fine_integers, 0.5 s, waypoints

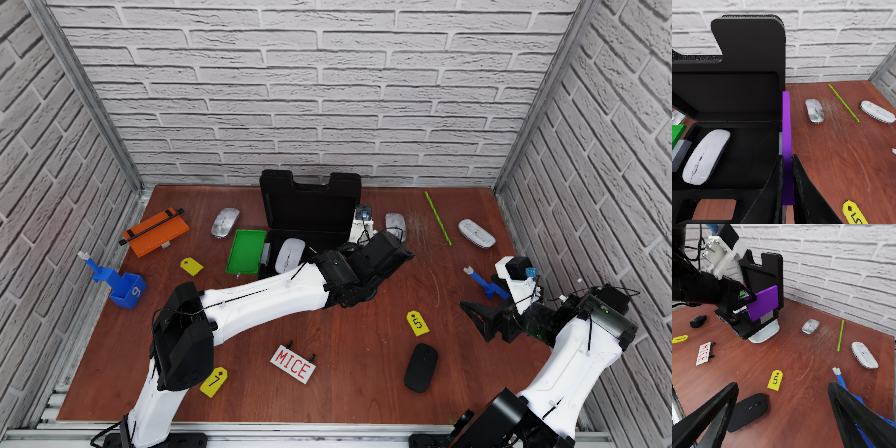R 236 -334 243, 72 56 -41, 61 -79 -2, 92. L 374 -105 209, 86 -5 -50, -5 -100 0, 9. Camera -119 -43 881, 63 -1 -77, 0 -100 2
23553,-33362,24315,-22446,-7530,-14468,9155,37431,-10493,20871,26976,-710,15513,942

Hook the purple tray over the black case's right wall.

23569,-33379,24370,-22458,-7594,-14523,9220,37284,-10606,19889,26942,-762,15461,0
